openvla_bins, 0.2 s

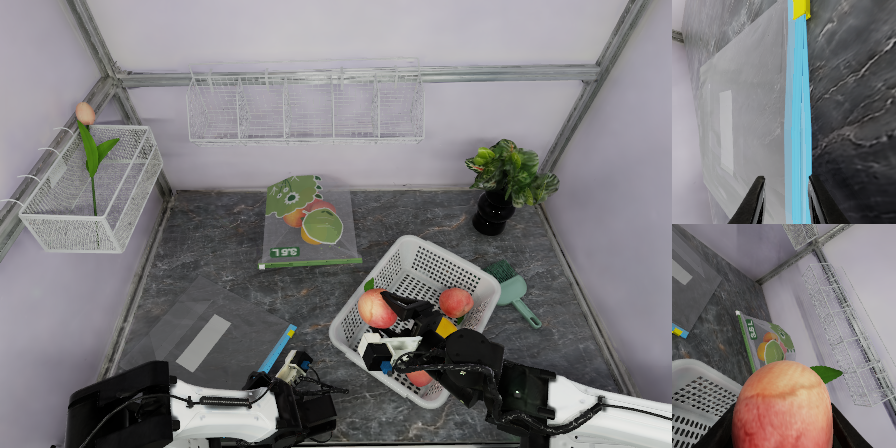R 80 152 672, -65 -45 61, 28 -89 -35, 60. L -163 332 815, -37 -10 92, 61 72 32, 28. Camera 872, 0 -64 -77

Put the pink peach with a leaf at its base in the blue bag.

128 128 128 128 128 128 134 128 128 128 128 128 128 80
